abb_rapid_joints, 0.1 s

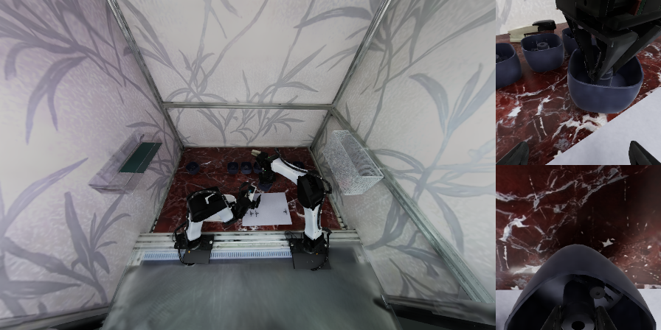R joints 32 118 94 -62 3 29, 349 -87 80, 10 0 -100, 7 -100 1, 25. L joints -59 110 28 62 -30 -9, 277 -11 69, 84 -46 -30, -48 -88 -1, 80. Camera -140 32 867, 63 0 -78, 3 -100 2
T_ROB_R: MoveAbsJ [32.3,118.4,94.4,-61.9,3.2,28.7], vmax, fine, tool0;
T_ROB_R: g_MoveTo 25.2;
T_ROB_L: MoveAbsJ [-59.4,110.5,28.4,61.6,-30.1,-9.2], vmax, fine, tool0;
T_ROB_L: g_MoveTo 80.3;

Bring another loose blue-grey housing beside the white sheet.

T_ROB_R: MoveAbsJ [34.5,124.3,100.4,-62.0,2.2,24.8], vmax, fine, tool0;
T_ROB_R: g_MoveTo 18.4;
T_ROB_L: MoveAbsJ [-59.4,111.9,28.5,63.0,-28.7,-8.5], vmax, fine, tool0;
T_ROB_L: g_MoveTo 79.3;
